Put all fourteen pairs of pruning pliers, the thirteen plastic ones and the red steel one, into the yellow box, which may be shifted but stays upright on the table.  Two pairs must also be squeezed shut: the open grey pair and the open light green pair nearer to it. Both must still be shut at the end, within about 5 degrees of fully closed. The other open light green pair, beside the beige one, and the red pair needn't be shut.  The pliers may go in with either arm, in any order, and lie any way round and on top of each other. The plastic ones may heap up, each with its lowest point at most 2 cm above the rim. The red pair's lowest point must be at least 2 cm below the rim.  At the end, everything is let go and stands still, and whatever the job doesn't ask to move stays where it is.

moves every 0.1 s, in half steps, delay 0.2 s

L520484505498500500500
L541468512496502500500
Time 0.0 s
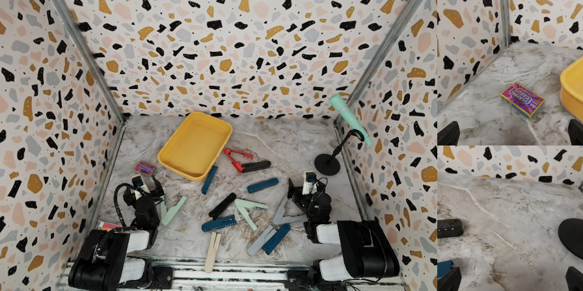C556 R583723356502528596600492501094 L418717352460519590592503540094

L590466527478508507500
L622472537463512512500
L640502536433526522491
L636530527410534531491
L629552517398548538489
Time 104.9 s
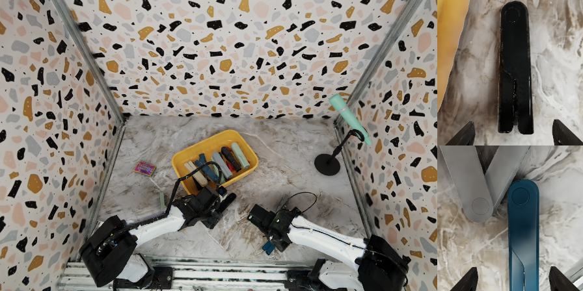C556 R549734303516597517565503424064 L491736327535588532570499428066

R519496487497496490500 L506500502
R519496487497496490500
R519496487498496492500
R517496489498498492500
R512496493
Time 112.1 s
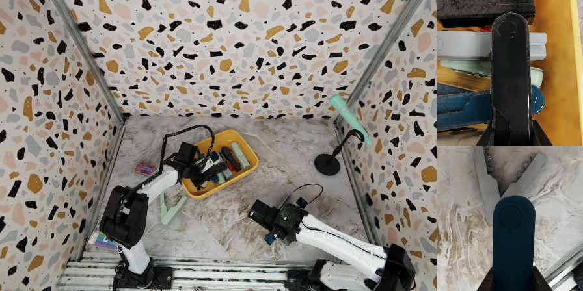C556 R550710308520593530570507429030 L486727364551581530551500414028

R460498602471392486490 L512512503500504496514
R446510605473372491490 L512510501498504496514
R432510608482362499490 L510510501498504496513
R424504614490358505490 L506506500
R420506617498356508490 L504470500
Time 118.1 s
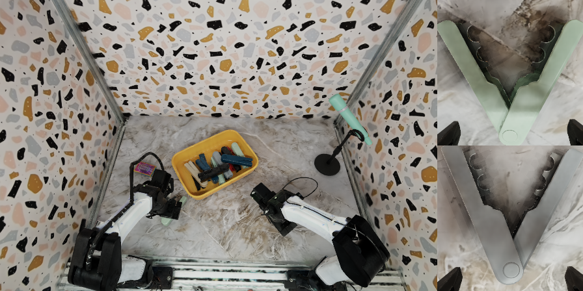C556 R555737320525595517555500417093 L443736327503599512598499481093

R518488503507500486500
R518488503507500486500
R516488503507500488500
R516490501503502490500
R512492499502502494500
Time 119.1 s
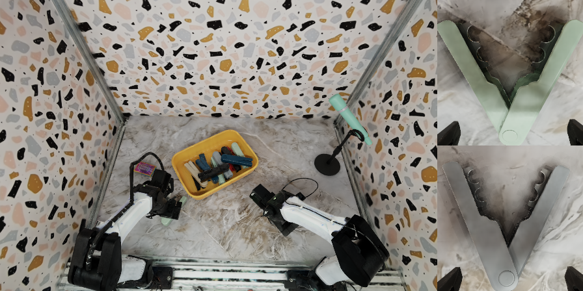C556 R558736320532593519555499416093 L443736327503599512598499481093

R496496502
R496496502
R496498502
R496498502
R496498502
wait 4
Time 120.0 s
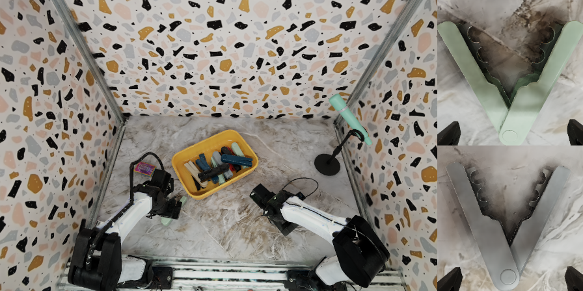C556 R558735320531593520555500416093 L443736328503599513598499481093

R501502510500504500500 L500514502
R501502520500508500500 L500526506
R505516520500508500500 L500526504
R511534515498506498500 L500526500
R516548507 L498536496
R518554505 L498546494
R518554503 L498552494
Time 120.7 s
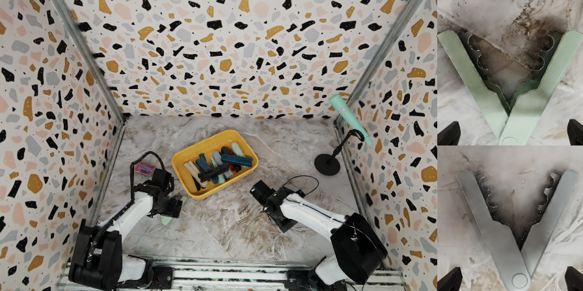C556 R558737324531593521552502414093 L443737329504599515598499481093

R516550505 L498552494
R512542503 L498542498
R512536501 L498534498
R510528497496496496500 L498526496
R510524495496496496500 L498524492
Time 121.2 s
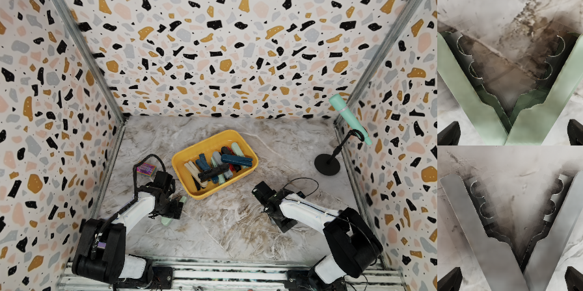C556 R560742325530593521551502414093 L443742330504599514598499481093

R510522493494496496500 L497522488
R512520491494498496500 L495522486
R512520491494498496460 L495522486494502502460
R511520489494498496460 L495522486494502502460
R510518491494498496460 L497518488494500502460
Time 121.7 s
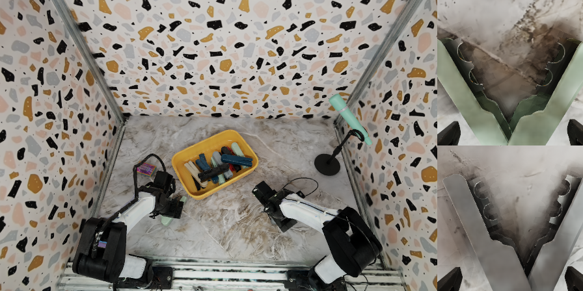C556 R560743325530593521552502414064 L443743330504599515598499481065

R506512494496498496460 L497514486494500502460
R502504498498500498460 L497510488494500502460
R500502500500500500470 L497508488496500502470
R500502500500500500470 L497508488496500502470
R500502500500500500470 L497508488496500502471
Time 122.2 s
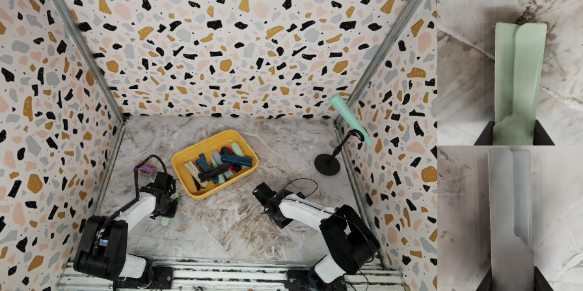C556 R561745324532593519552500415031 L444744330504599514598499480031

R500464500 L497470488
R500428500 L497432488
R500392500 L498396492
R498364504 L500366506
R502396498 L503392512508500500490
R509438487 L500432502
R513474481494500494490 L498470492
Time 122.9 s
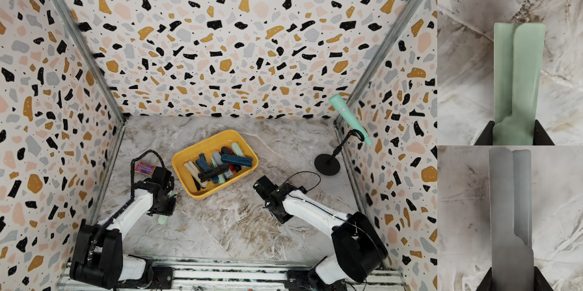C556 R559729327530593522552503415031 L443730330504599514598499480031

R509482487 L498478496
R504482496 L500476508
R502482498 L503476512508500500490
R500482502 L503476516508498498490
R498484504 L503478516508498498490
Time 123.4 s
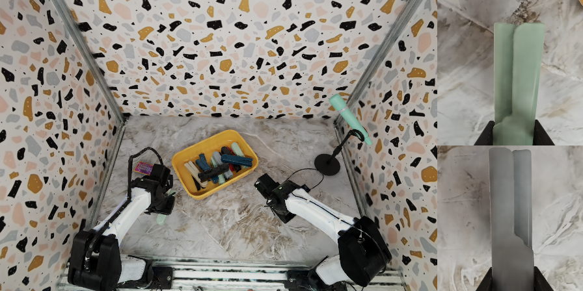C556 R561728324533593517552498415031 L443729328503600510598499480030

R498488504 L503484512506498498490
R498494502 L502494504
hold
hold
hold
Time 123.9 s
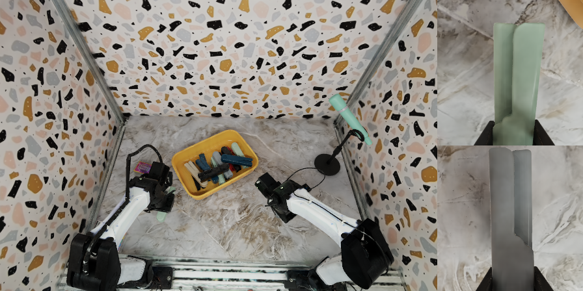C556 R561726324532593519552499415031 L443726329503599513598499480030

L504470504
R500500502 L506438506
L533422548500514500490
L557428583498528500490
L578464610492544502490
L587496617488556505490
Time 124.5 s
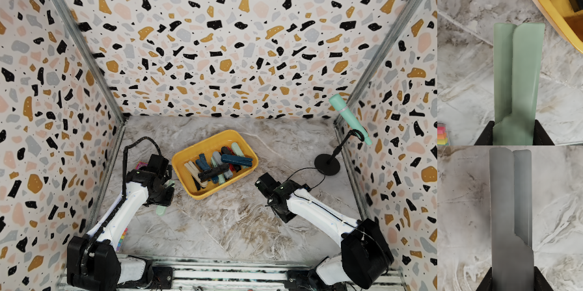C556 R561726324532593519552499415031 L447714337505599517597499477030

L589514617490562505490
L591518619492566502490
L588532613494564500490
L584546606494562500490
L564570571492548500490
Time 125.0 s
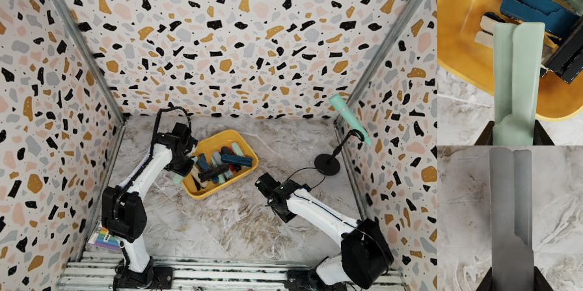C556 R561726324532593519552499415031 L464712366507599514585502447030

L546586544490536501490
L527582513490524501490
L518570507494516498490
R500466502 L516548505498510496490
R500430502 L516538501498508496490
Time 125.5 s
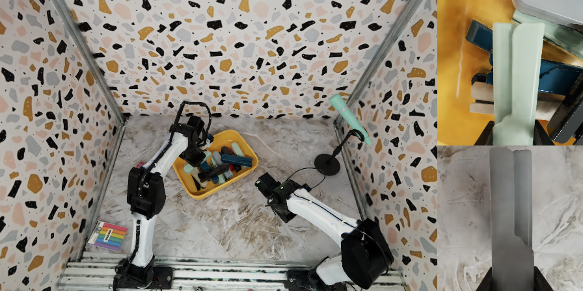C556 R561726324532593519552499415031 L471723377507599509573501431030

R491390517498496500490 L514532499496506496490
R485370525494490500490 L514528497496506496490
R469402552482456499490 L512528495496506498540
R456452573470424496490 L512528495496506498540
R448504579464396494490 L510526495496506498540
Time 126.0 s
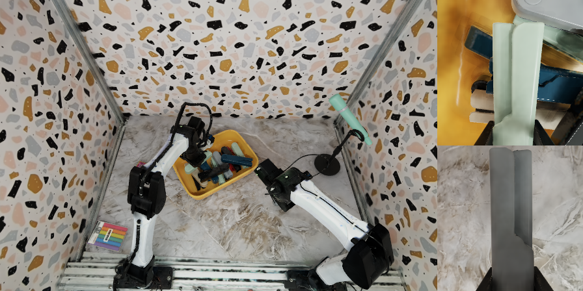C556 R555703334526592528556509418031 L472725377508599510572501430035

R438520581464378498490 L508520496496504498512
R430516584474368503490 L504514498496502500507
R421508594484362509490 L500506498
R417510599492360508490 L500498498
R413512603498358508490 L500492500
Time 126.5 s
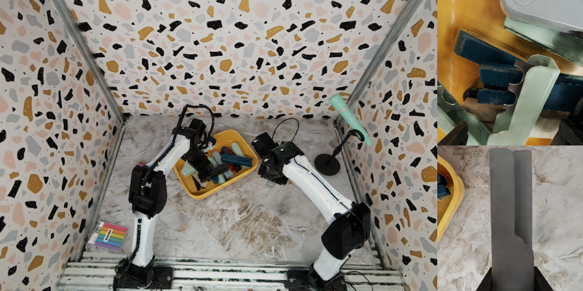C556 R545702354510596525597496476031 L473728377509599508570499429078

R414514605508358508490 L500460500502500500500
R412512605517360509490 L500426500504498498500
R411510603529362508490 L500374502510498495500
R410508605541364510490 L498340498514498495500
R406512613551368509490 L457362454506486498500
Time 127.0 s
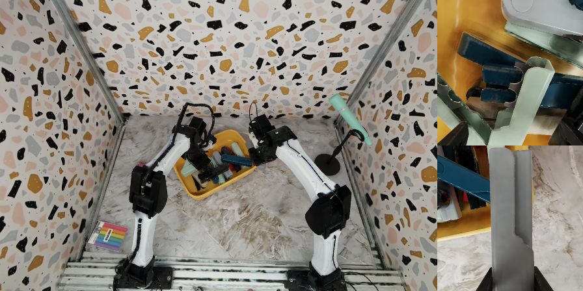C556 R533704374487595530585495552031 L474718379511599513570501429078

R399514624559372509490 L417398410496474502500
R402544619551398509490 L379444372488452505493
R412574605538424508490 L359454371494432502493
R435596566514450505490 L353460384508420500490
R456602538498468504490 L360466397518414499494
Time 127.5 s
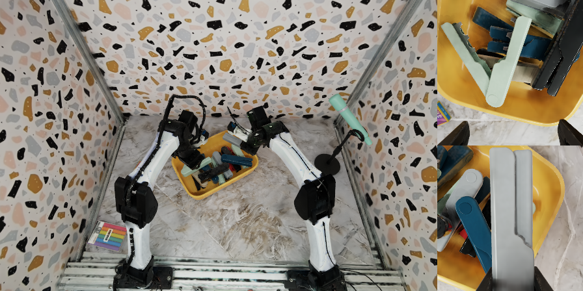C556 R521711392468587538544478587031 L462706362509599509580498440072

R469582518494478504490 L367478407524416497492
R474564507492484506490 L369490411526416497495
R476534505497488510490 L392520434524436499500
R476518505499490512490 L419542454520456501500
R476510503499492512490 L455552488516476501500
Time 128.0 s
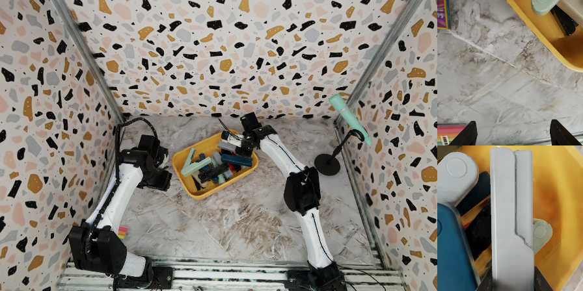C556 R519727396469589532533479592031 L436706338505598518599498485062

R476508503499492512490 L474550509514486503500
R476508503499492512514 L483522523516490503500
R478510501499492512514 L485500523516492503500
R480514499497492510513 L487486521514492503500
R486512499498494508500 L487486513510492503500
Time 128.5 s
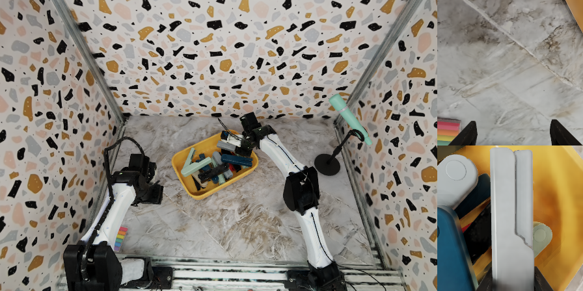C556 R518727397466589532532479592043 L432717335504598520600498492062

R494512498 L486486507508492504500
R498506498 L486488505506492504500
R502504496 L486488505506494504500
R506506496 L490488503506496504500
R506470496506502502500 L494492502
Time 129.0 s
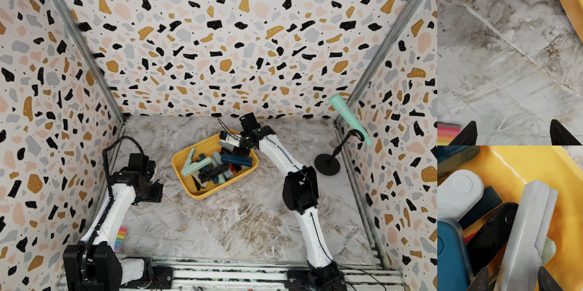C556 R515728397461587531530480593044 L431716336503597523600498494062

R506432498516504507500 L498496502
R506374496523504511500 L498500500
R504318498529506514500
R536314470519514513500
R574338430502524508500
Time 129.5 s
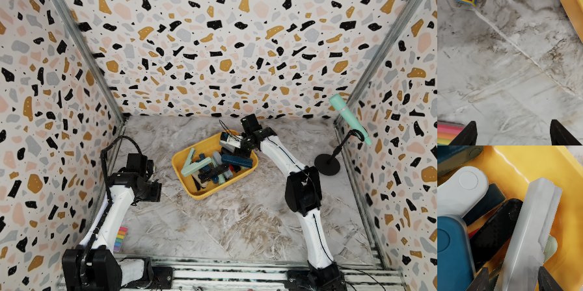C556 R516719396459584536531476592044 L430715337502597525600500495062

R612390388474548501500
R631438369450566495500
R635474362444584495507
R638496354446594493507
R644498346454600495508
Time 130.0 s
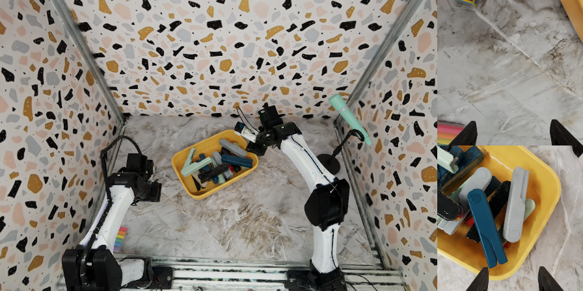C556 R535702377469589532558491581048 L430715337502597525600500495062

R642480356468604494500
R641470364482606495505
R639476368486608495500
R637492368490602493505
R635502370492596492500
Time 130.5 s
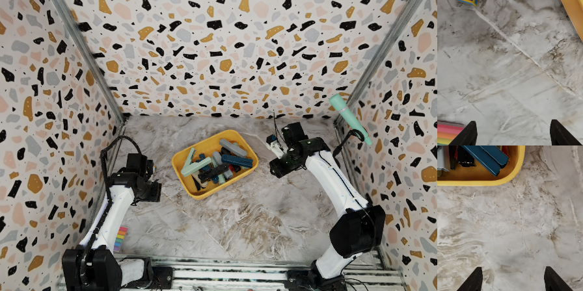C556 R561702349487596525594504534057 L430715337502597525600500495062

R612532394496570492500
R588552417500548492500
R550562455502526492500
R525558489506514494500
R515528509510508493500
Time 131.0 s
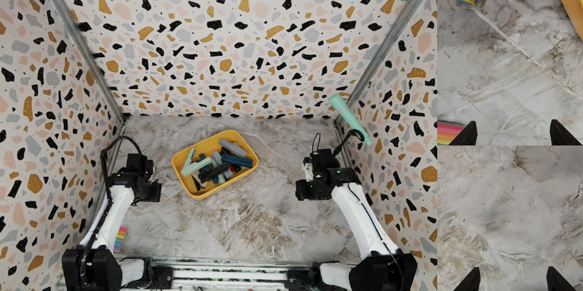C556 R578713329497598520600503499059 L430715337502597525600500495062

R513504515512506493500
R513490513512506493500
R512488507508506494500
R512490501506506494500
R512490497504506494500
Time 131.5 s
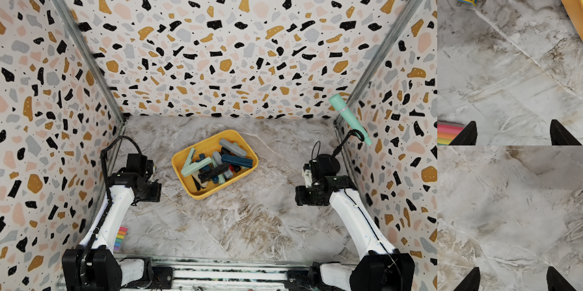C556 R578716331498597523600503498059 L430715337502597525600500495062

R512490497504506494500
R508492498504504496500
R506496498
hold
hold
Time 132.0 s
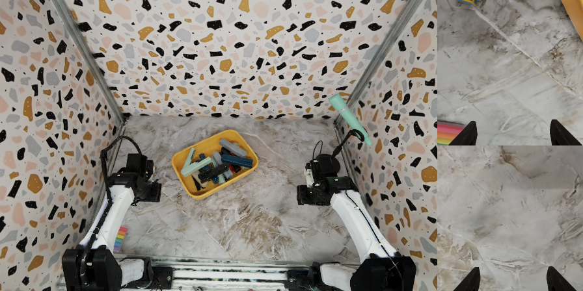C556 R580715331501597525600500496059 L430715337502597525600500495062

hold
hold
hold
hold
hold
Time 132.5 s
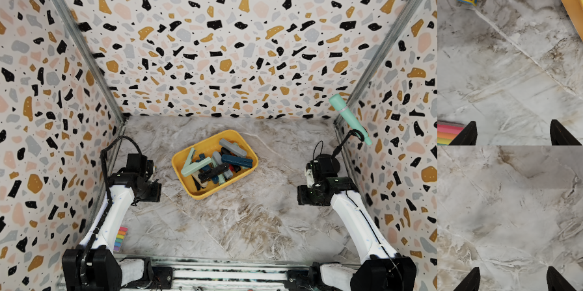C556 R580715331501597525600500496059 L430715337502597525600500495062

hold
hold
hold
hold
hold
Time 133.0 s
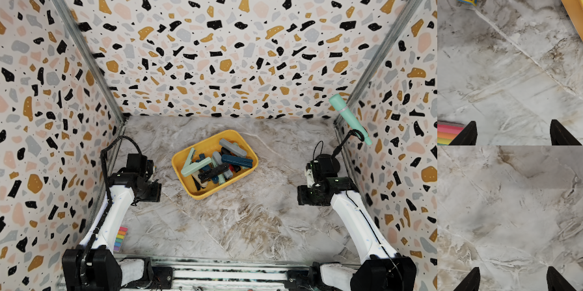C556 R580715331501597525600500496059 L430715337502597525600500495062

hold
hold
hold
hold
hold
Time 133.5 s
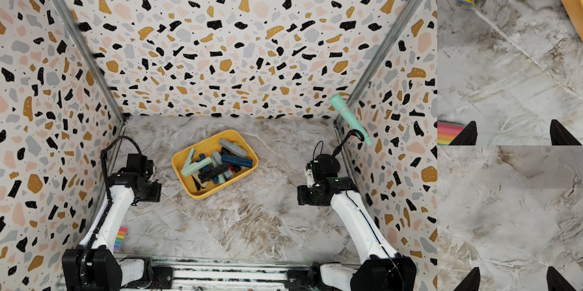C556 R580715331501597525600500496059 L430715337502597525600500495062

done
